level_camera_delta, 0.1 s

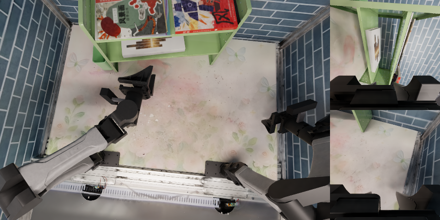R 484 690 59, -19 78 60, 96 1 29, 74. L -45 519 212, 16 15 98, -9 -98 16, 53. Camera 756, 0 99 15, 100 0 0

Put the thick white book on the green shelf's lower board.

R500500500500500500500 L496529489496503512499
